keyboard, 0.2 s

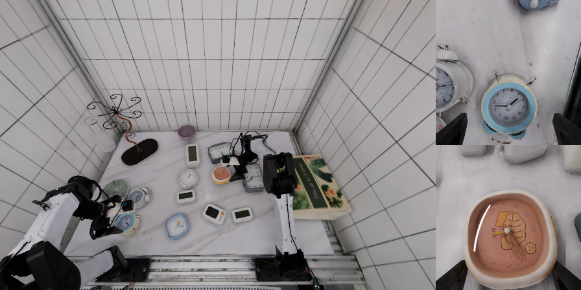R 59 775 469, -65 73 -21, -25 6 97, 90. L -387 707 213, 34 94 6, 21 -1 -98, 91. Camera 800, 0 76 65, 100 0 0

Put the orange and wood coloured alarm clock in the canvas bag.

R> d2 r24 s1 e4 x4
